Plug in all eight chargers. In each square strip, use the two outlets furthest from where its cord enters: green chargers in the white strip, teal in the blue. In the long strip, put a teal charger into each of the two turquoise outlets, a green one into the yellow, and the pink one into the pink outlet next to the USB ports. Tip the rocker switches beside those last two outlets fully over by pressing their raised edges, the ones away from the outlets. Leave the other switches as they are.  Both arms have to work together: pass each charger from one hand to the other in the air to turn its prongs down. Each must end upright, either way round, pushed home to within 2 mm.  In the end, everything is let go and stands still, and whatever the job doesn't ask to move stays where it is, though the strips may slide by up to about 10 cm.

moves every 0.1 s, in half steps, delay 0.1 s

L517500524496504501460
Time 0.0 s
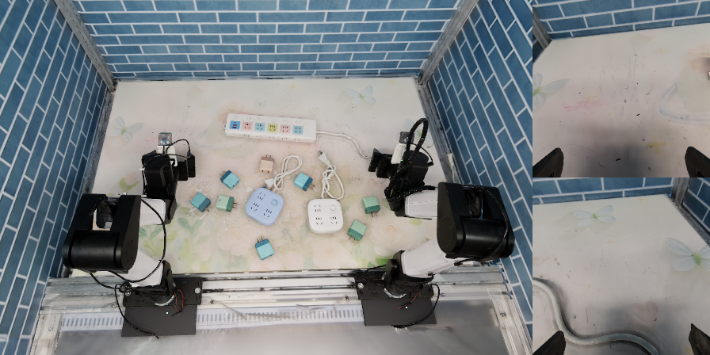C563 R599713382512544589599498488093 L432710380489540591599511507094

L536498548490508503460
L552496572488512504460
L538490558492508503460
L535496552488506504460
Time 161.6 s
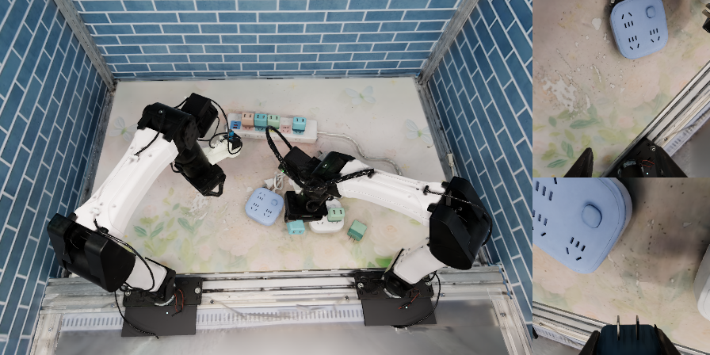C563 R521708326472595487595529508040 L469680335522597496566482427047

R467466510472510516490 L480504505538552515500
R461466509472512514490 L485504506539552517500
R453464510472512514490 L487504508539552517500
R441462510472514514490 L489502509539552517500
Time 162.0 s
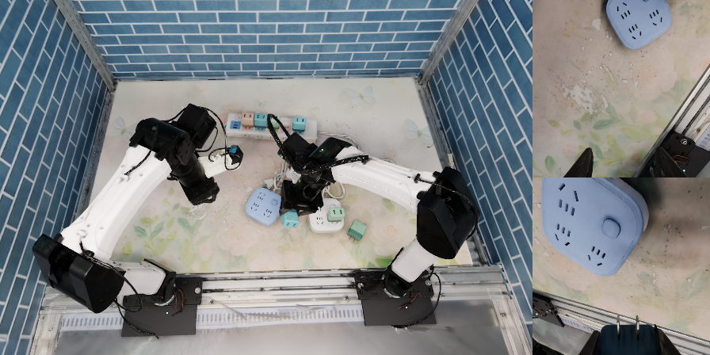C563 R516706329466591478594535499040 L466680332517598506548497412047

R437462510470516514490 L489502509536552515500
R430460507470516514490 L493500511538552515500
R426460506470516514490 L495500511538552515500
R422460504470516514490 L499500510538552515500
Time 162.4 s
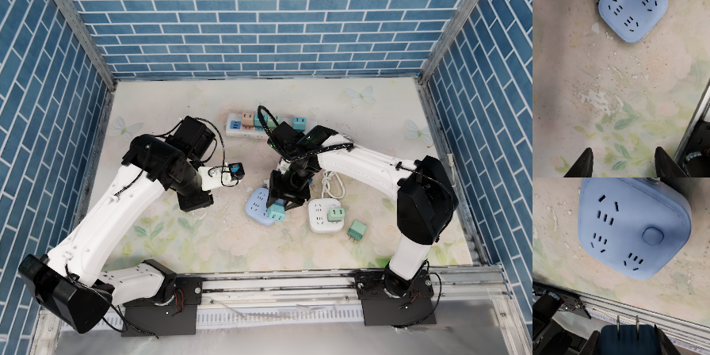C563 R507703332460586470592538488040 L465681330515597517525513404047

R418462503471516512490 L502500512538550515500
R418464503471514512490 L506498513538550515500
R415464499471512512490 L508498513538548515500
R417466495473510510490 L510496513538548515500
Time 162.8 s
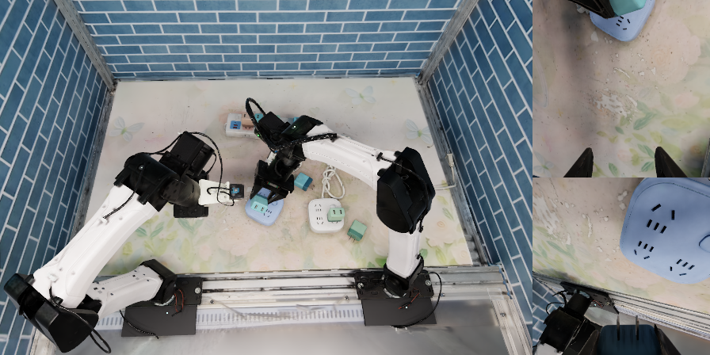C563 R496700337453581465588541476040 L464681328515595528500528404047

R418466493475510509490 L510496513540548515500
R426468490477508509490 L512494515540548513500
R436470486479508509490 L514492514538544513500
R452472486483506506490 L514492518532534510500
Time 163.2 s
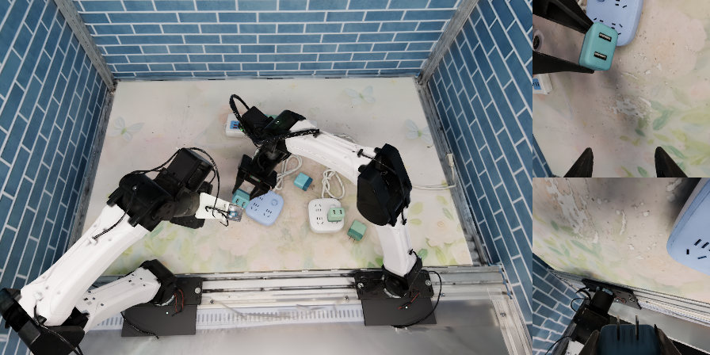C563 R485698339448576461585541467040 L465682326519591538476541412047

R458474485485504506490 L516492518530532510500
R460476487487502506490 L516494518527530509500
R462478487489500506490 L518494514527528509500
R470480484490500503490 L516492516523522505500
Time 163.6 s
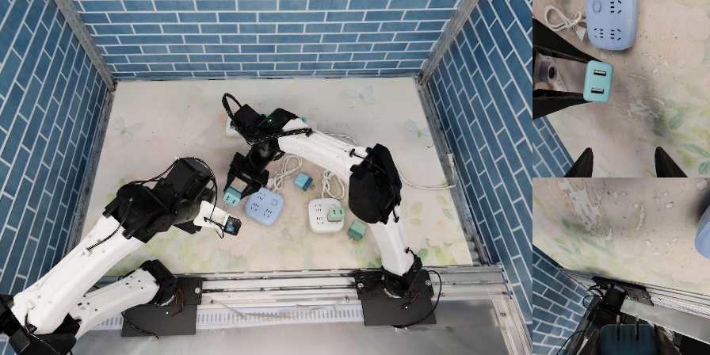C563 R479697339446573459583541463040 L466682326522587544460549422047

R474480483490500503490 L518490516523522505500
R474480483491500505490 L520490516525522507500
R472480486493500505490 L520492514523522507500
R472482488493498505490 L518492514523520505500
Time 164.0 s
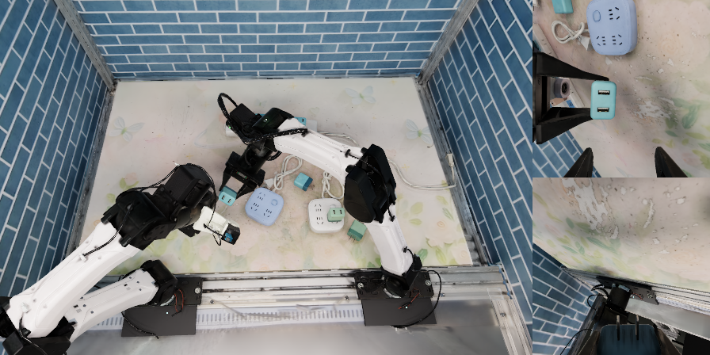C563 R477697339445573458583540461040 L468682325525585547450553431047

R470480488493498505490 L516492516521516503500
R476482485493498505490 L514492516516512502500
R484482482493498505490 L512490517514508500500
R487482481493498505490 L510490517512504500500
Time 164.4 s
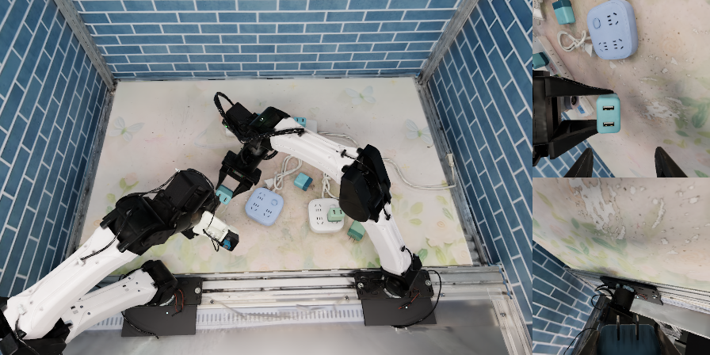C563 R475697340445572458582540460040 L469682325527583549444555438047

R488484483495498505490 L510492515510502501500
R488484483495496505490 L510494515508500499500
R488484483495496505490 L508494513508500499500
R488484485497496504490 L505496509
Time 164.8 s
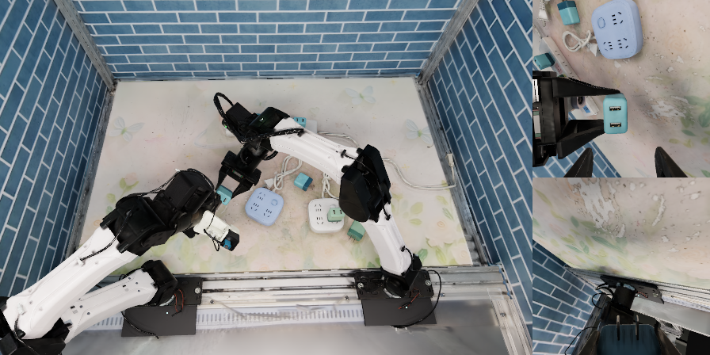C563 R474696339445571457582540459040 L470681326528581551444557441047

R491490491 L503498506
R496496497
hold
hold
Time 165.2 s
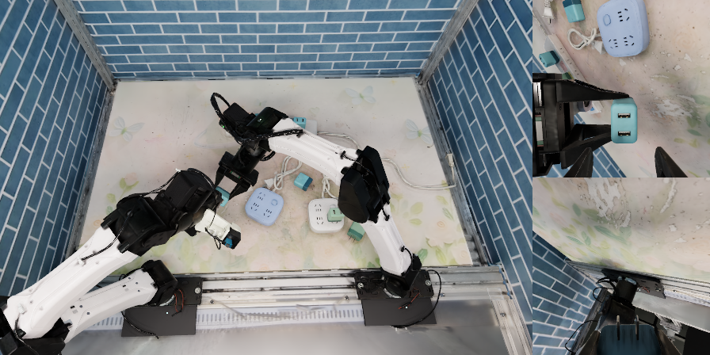C563 R473694338444570455582541460040 L470681327529579554444559442047

hold
hold
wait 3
L501514508
L502526518498498500500
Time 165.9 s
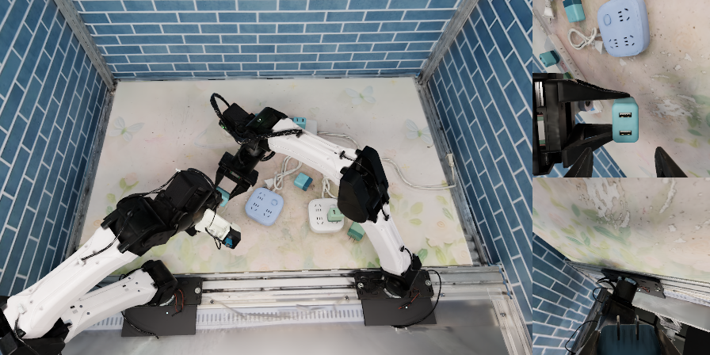C563 R473695338444570455582540460040 L470681327529579554444559442047

L507532525
L510528529
L513516522
L514512518503502494500
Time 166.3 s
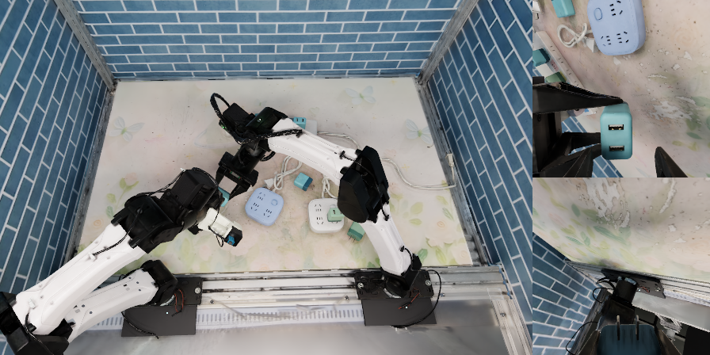C563 R473695338444570455582540460040 L470686330525581553443557441047

L514510516503502494500
L512510515501502494500
L512508515
L512508515
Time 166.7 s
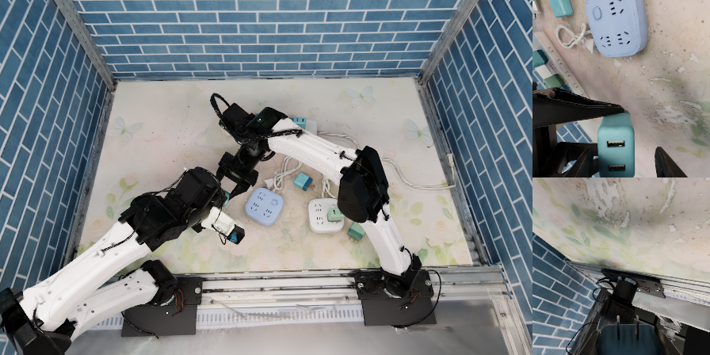C563 R473695338444570455582540460040 L471689332526580554443558441047

L512510513
L509510511
L509508509
L507506509
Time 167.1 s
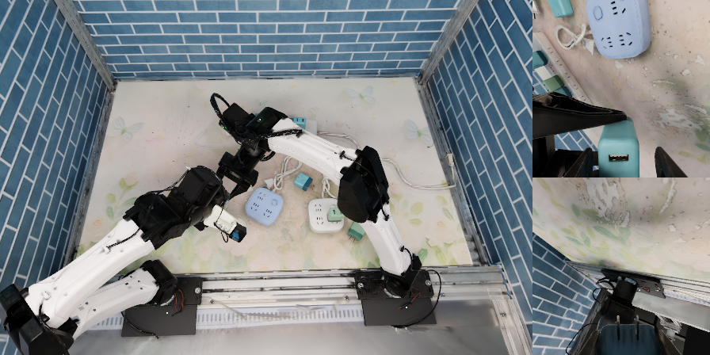C563 R473695338444570455582540460040 L472691333526580554443558441047

L507502507
L505502505
L504500503
hold
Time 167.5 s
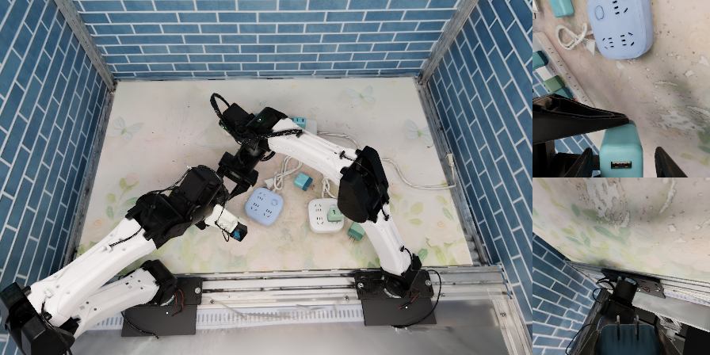C563 R473695338444570455582540460040 L473691334527580554443558442047

hold
hold
hold
hold
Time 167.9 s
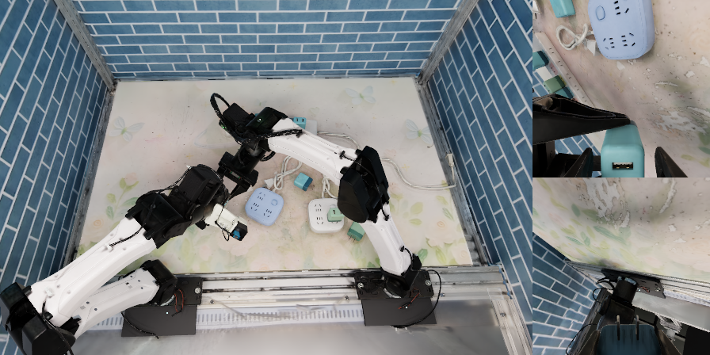C563 R473695338444570455582540460040 L473691334527580554444558441047

hold
hold
hold
hold
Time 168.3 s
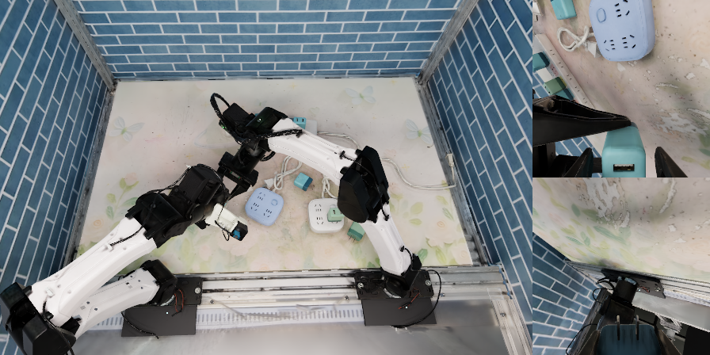C563 R473695338444570455582540460040 L473691334528580553444559441047

L500500500500498500460
L500500500500498500460
L500500500500498500473
L498500500500498500475
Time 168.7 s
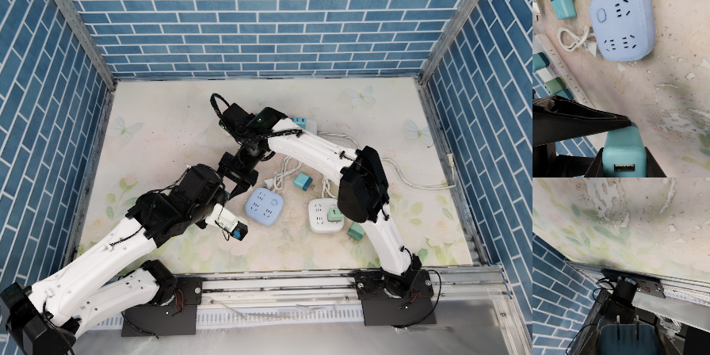C563 R473695338444570455582540460040 L473691334528580553444559442026

L498500500500498500475
L500500498500500500475
R502500500500500500521
R502500500500500500521
R502500498500500500519
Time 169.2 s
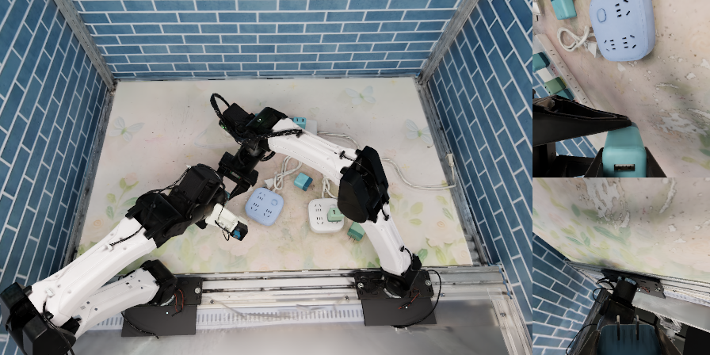C563 R473695338444570455582540460050 L473691334528580553444559441026

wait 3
R520482514 L499496496
R538462527 L501492490
R534462526 L501492490
R544468529506494499500 L505490491496500501490
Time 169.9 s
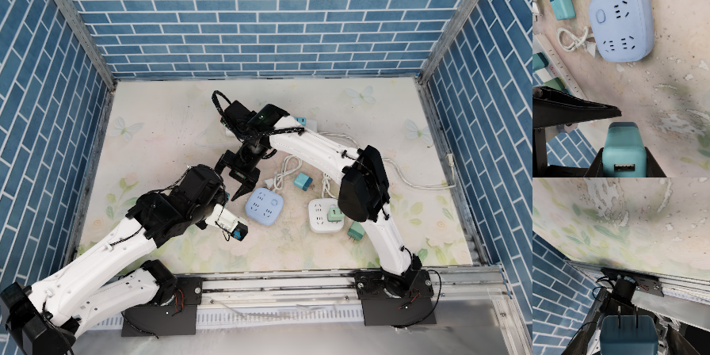C563 R474692340444570456582541460060 L473692334528580552444558441026

R555488517512486496500 L507490495494498499490
R566508512519474493500 L514490500488498500490
R570518511529466492500 L523488505484496498490
R576522514535460493500 L532490510477496495490
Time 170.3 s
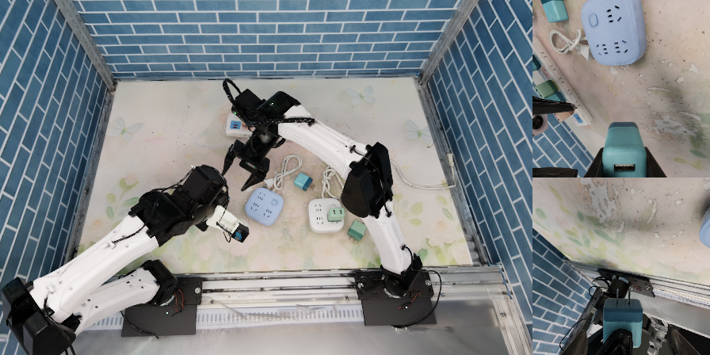C563 R481690344447573457584543468060 L474693333526583549444554437026

R580526514539458493500 L538496509471496494490
R584524513541456493500 L543502506467498492490
R583514515544456496500 L543504506465498493490
R579506518546454498500 L543504506463498493490
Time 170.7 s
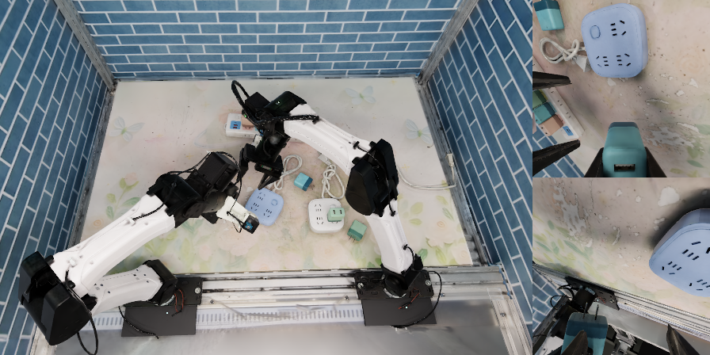C563 R492697346458582460590542491060 L479694335524589538445545429026

R577508520546454498500 L543502504462498491490
R574512525548454500500 L543504504461496491490
R572516527548454500500 L542504500459496491490
R571516531548454500500 L544506500459496491490
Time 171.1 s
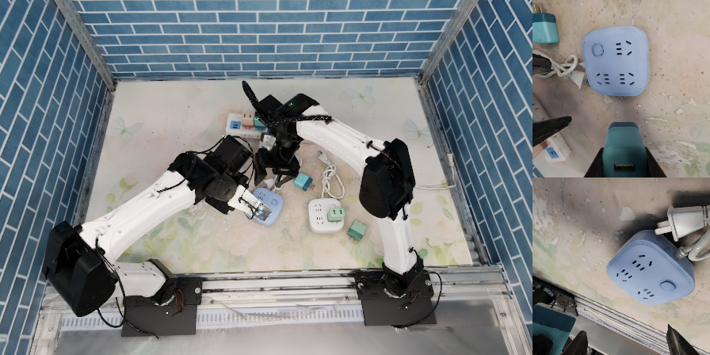C563 R504701348468589468590539518060 L485696338525594522448532421026

R567514536548454500500 L544506498457498492490
R565514536548454500500 L542508497457498492490
R565514536548456500500 L540508495457498494490
R565514536548456500500 L537508493459498493490
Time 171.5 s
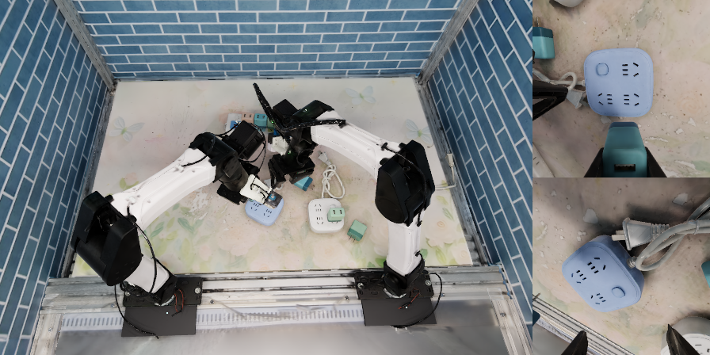C563 R516706351475595479585532543060 L491699340526596505450518415026

R563512538550454499500 L537508491459498493490
R560512539548456500500 L532512486467498494490
R551510538544460500500 L526514481473500495490
R539506533538466501500 L519512479481500494490
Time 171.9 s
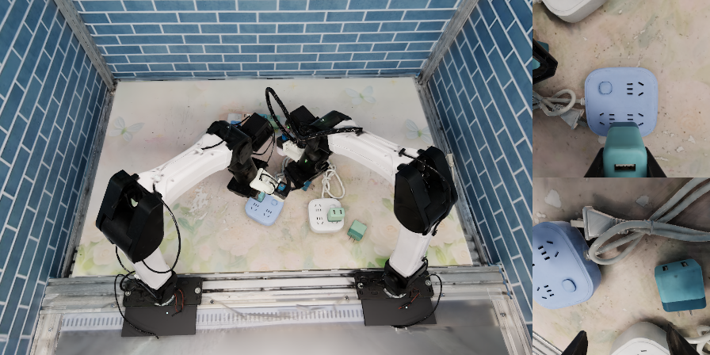C563 R527710354479598493574520564060 L497702341527596492452506412026

R530502530534470502500 L518510482485500496490
R524498527531474502500 L516510484487500496490
R521496523526480501500 L514514484488502498490
R519494522522484501500 L514514484490502497490
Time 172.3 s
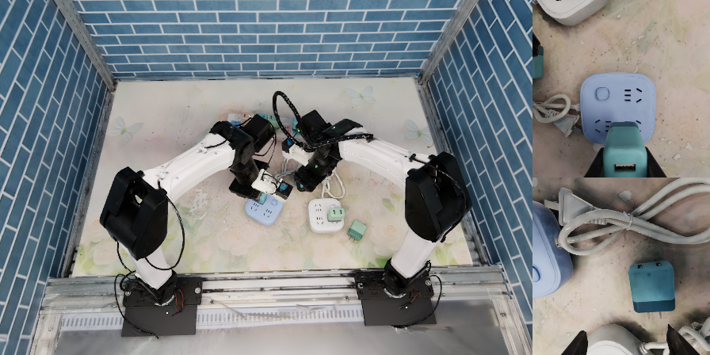C563 R532713356480598502564511576060 L498703341528595489454503411026

R516494518520486501500 L512514484490504497490
R516494516518486502500 L512518482490504497490
R516496514516488502500 L512522480490504497490
R514494514516490502500 L511524478490502497490
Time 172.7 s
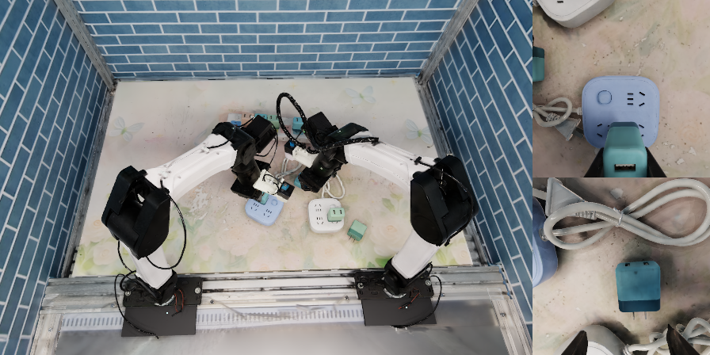C563 R535714358480598508559506581060 L499705341528595489454503411026

R509492511512492502500 L510518481490502497490
R505490509510494503500 L510512485490502497490
R501488508508498503500 L508508487490502497490
R503488506506498501500 L506508485490504497490
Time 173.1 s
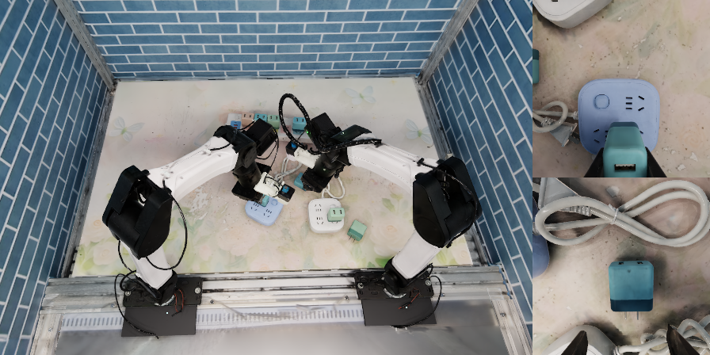C563 R536714359480597510556503583060 L499706340528595488454503411026

R503490504 L506506485490504497490
R503488504 L506506485490504497490
R502490502 L504504485492504499490
R502494502 L503502490494502501490
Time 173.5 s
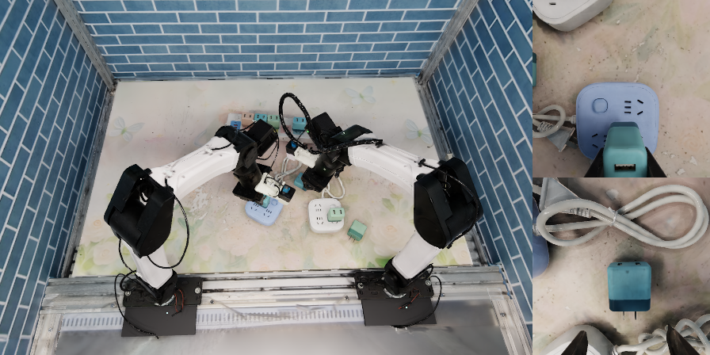C563 R536713359480597512555502583060 L500707340529595486454501411026

L501498492
L501498496
hold
hold
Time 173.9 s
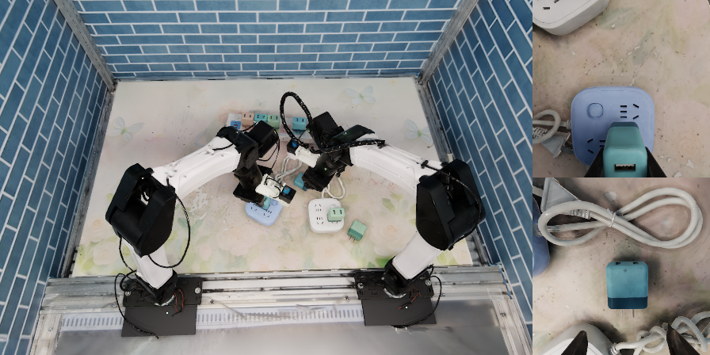C563 R537713359479597513555501583060 L500708338529594484453499412026

L500496502
L501496504
L501496504
L503496504
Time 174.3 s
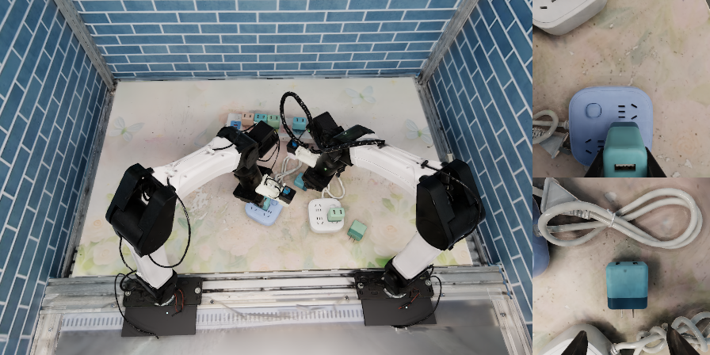C563 R537713359479597513555501583060 L500708338529594483453499412026

hold
hold
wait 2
R494522503 L508504497502500498490
R489538506 L515506492
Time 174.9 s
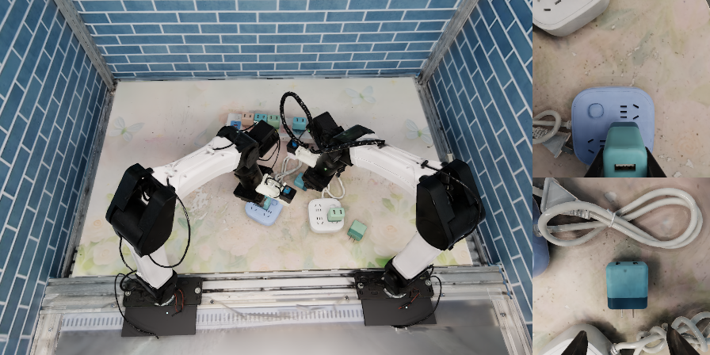C563 R537713359479597513555501583060 L500707338529594484453499412026

R489538506 L515508492
R487544506 L515510490
R487540508 L511512492
R487538508 L509512493
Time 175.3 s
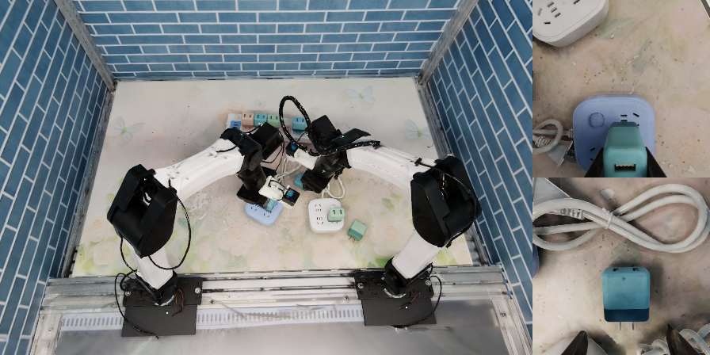C563 R536717360479597513555501583060 L503707337530594484451501413026

R489536506 L505514493498496500490
R488532504 L501514496
R488530502 L499514496
R488530502 L499516494
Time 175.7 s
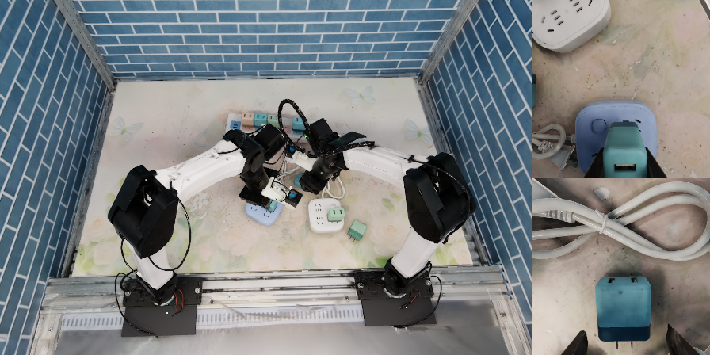C563 R536721361479597514555500583060 L504707337530594485451502413026

R490528499 L499516494
R490528497 L497516494
R490526497 L497516494
R490522497 L495516495
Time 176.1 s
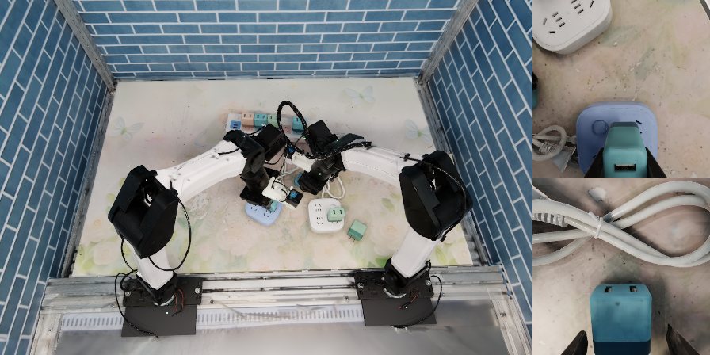C563 R535723362479597514555500583060 L505707337531594485451502413026

R491518495 L495516495
R491514493 L495514495
R493514493 L498508498
R493514491
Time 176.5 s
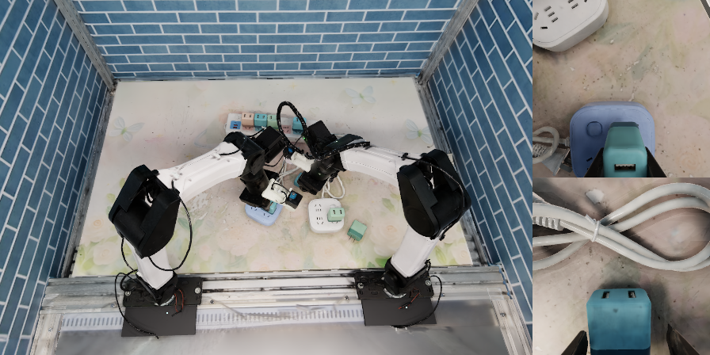C563 R535724362479597514556500583060 L504709336530594484452500412026

R493514491
R495512493
R497508496
hold
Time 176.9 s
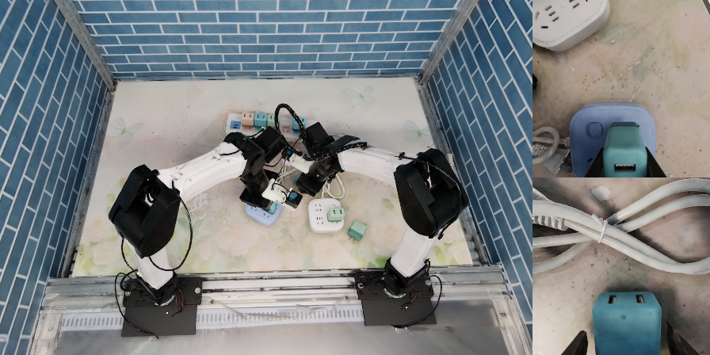C563 R534726361479597513555501583060 L504709336530594484453500412026

hold
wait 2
L500504500
L500510500498500500490
L500514500496500503490
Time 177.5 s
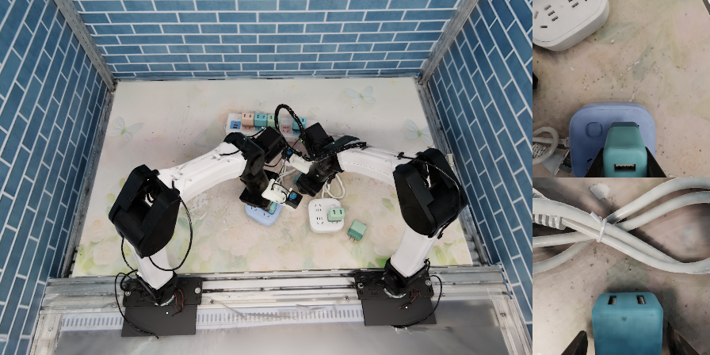C563 R534726361479597513556501583060 L504709336530594484453500412026

L500518500
L500518500496500503490
L498516498496500503490
L498516498495500505490
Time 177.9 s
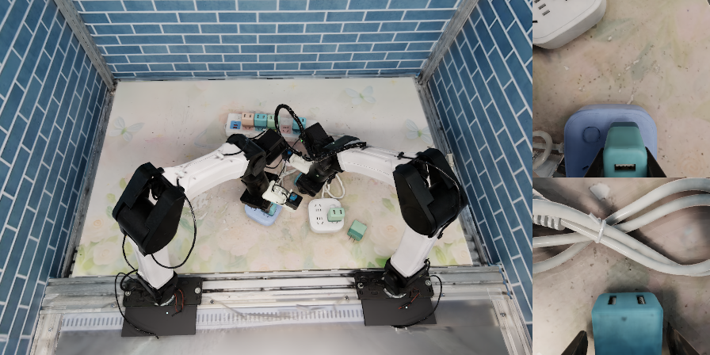C563 R534726361479597513556501583060 L504712336529594482453498412026

L497516496495500505490
L485526494495500509490
L475538491496500515490
L466552484492500519490
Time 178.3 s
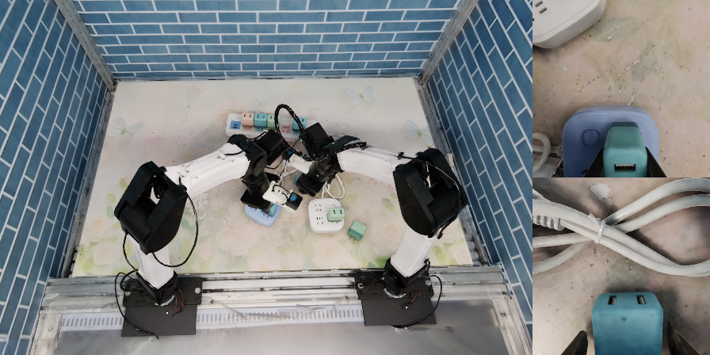C563 R534726361479597513556501583060 L504713336528594482453497412026

L455564480491500525490
L455560482491500525490
L459550483491500523490
L459550483491500523490
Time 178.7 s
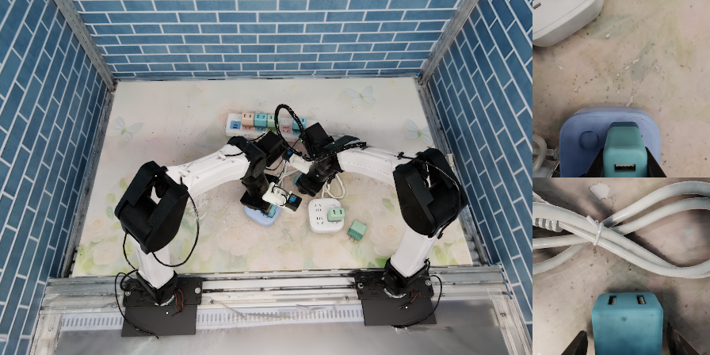C563 R534726361479597513556501583060 L504714336528594482453497412026

L459550483491500523490
L472534488494500517490
L485518494497500510490
L496510499501500504490
L505502505505500495490
L505504505
L503504504
L503504504
L503504504
L501504504
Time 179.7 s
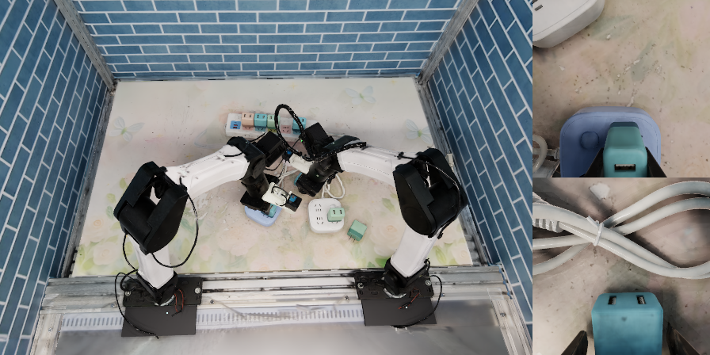C563 R534726361479597513556501583060 L504714336529594482453498412026

L501504504
L503504504
L503504504
L501504504
L501504504
L503504504
L501504504
L501504504
R500500500500500502460 L503488504504500497522
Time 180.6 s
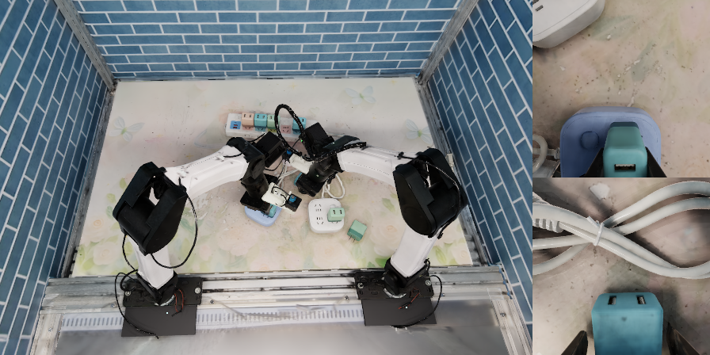C563 R534726361479597513556501583060 L504714336530594483453499412026

R500500500500500502460 L503474506507500495522
R498472500507500505460 L505446505515500488520
R496444503513500508462 L503418506520500483500
R491420493516496514462 L501396504524500481500
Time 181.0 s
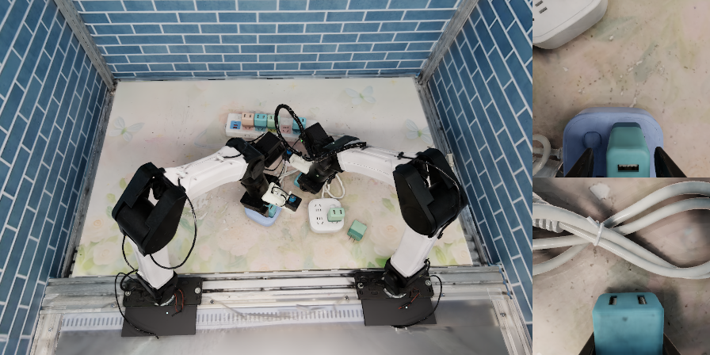C563 R534726361479597513556501583040 L505713336532594485453502412046

R486402484517492520462 L500390502525500479500
R474408457508482527490 L493400493524504481500
R465424430498472533490 L488408485524508481500
R458442411490464534490 L480422472524514481500
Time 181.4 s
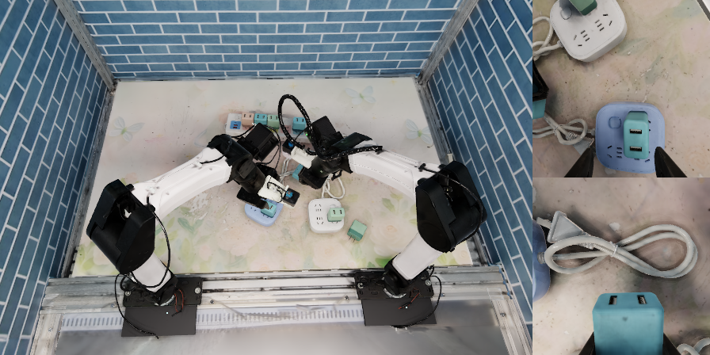C563 R531712361469593521553499585040 L505699336542590496454518413047

R455450403486462534490 L477430461524520481500
R461458420488468528490 L481444466520520483500
R462454422490468530490 L483444466522524483500
R459452419490466532490 L481444464522526481500
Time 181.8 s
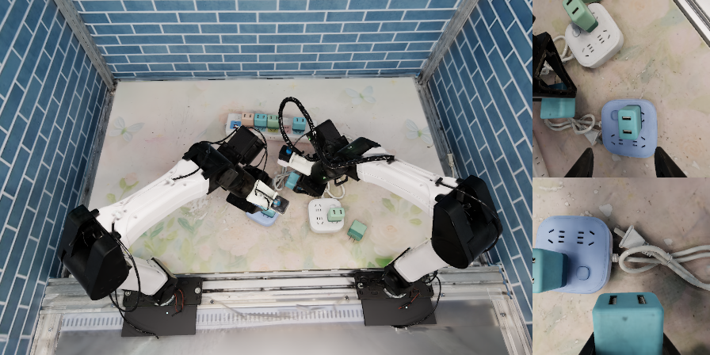C563 R525706350455588511539509592040 L501691332549587502450530419047

R466454426490468530490 L481450466520524483500
R464450422490468532490 L481444462522526481500
R461448420490466534490 L480442458524528481500
R466452426492470529490 L481452462520524483500
